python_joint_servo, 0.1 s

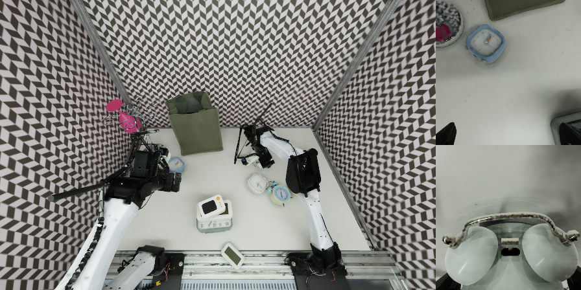R joints 22 142 124 -73 23 -85, 466 -186 35, 12 -38 -92, 96 29 0, 92. L joints -9 59 59 -55 1 0, 264 268 210, 55 -8 -83, -15 -99 0, 93. Camera -42 65 794, 63 1 -78, 0 -100 -1
right.servo_j([0.377, 2.480, 2.172, -1.273, 0.409, -1.482])
right.gripper.move(0.092)
left.servo_j([-0.151, 1.022, 1.027, -0.963, 0.012, 0.006])
left.gripper.move(0.093)

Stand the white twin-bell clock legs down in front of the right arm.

right.servo_j([0.382, 2.506, 2.179, -1.266, 0.452, -1.472])
